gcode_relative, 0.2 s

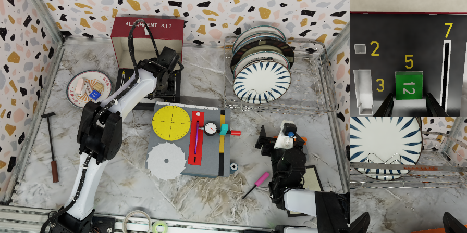R 351 -310 88, 96 -9 -26, -8 -100 5, 93. L 500 103 47, 33 -2 -94, 3 -100 3, 42. Camera -7 22 887, 43 2 -90, 8 -100 1

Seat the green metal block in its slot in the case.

T2 G91 G1 X-1.4 Y0.0 Z1.7 A0.1 B0.3 C0.1 S42.6
